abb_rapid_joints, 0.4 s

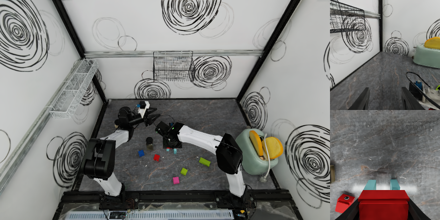R joints 53 118 96 -60 12 52, 282 20 81, 25 0 -97, 1 -100 1, 63. L joints -7 97 51 46 59 -1, 406 110 245, 40 -91 -1, -91 -40 2, 49. Camera -125 65 894, 65 0 -76, -1 -100 0
T_ROB_R: MoveAbsJ [53.2,118.0,96.3,-60.0,12.1,51.8], vmax, fine, tool0;
T_ROB_R: g_MoveTo 62.9;
T_ROB_L: MoveAbsJ [-6.6,96.7,50.9,45.7,59.4,-1.4], vmax, fine, tool0;
T_ROB_L: g_MoveTo 49.0;

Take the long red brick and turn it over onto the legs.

T_ROB_R: MoveAbsJ [53.5,118.7,96.1,-59.8,12.1,52.0], vmax, fine, tool0;
T_ROB_R: g_MoveTo 22.1;
T_ROB_L: g_MoveTo 49.1;
